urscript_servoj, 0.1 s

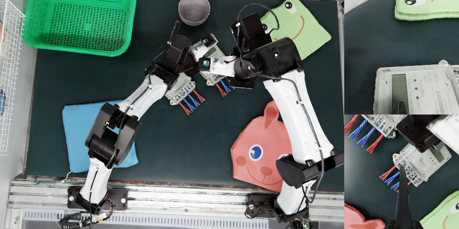R joints 25 125 135 -88 -2 -62, 405 -103 213, 17 12 -98, 99 -4 17, 18. L joints -29 135 94 4 21 16, 511 -40 64, 48 -67 -57, -82 -58 -1, 0. Camera 175 59 940, 13 1 -99, 4 -100 0
servoj([0.4337, 2.1740, 2.3549, -1.5385, -0.0344, -1.0811]) # right
rq_move(206) # right
servoj([-0.5010, 2.3499, 1.6354, 0.0631, 0.3619, 0.2826]) # left
rq_move(255) # left

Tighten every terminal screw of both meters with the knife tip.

servoj([0.4330, 2.1792, 2.3725, -1.5541, -0.0257, -1.0735]) # right
rq_move(255) # right
servoj([-0.5007, 2.3537, 1.6251, 0.0450, 0.3624, 0.2849]) # left
